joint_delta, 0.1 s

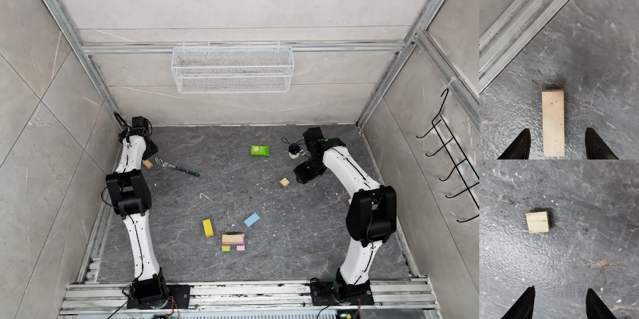R joints 11 111 92 -63 -3 -21, 397 -222 102, 13 8 -99, 53 -85 0, 48. L joints 11 142 126 -56 -13 -32, 544 447 49, 26 29 -92, 71 -71 -2, 48. Camera -86 39 964, 55 -1 -83, -2 -100 0

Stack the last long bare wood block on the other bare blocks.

R500500500500500500501 L506494454545501501501
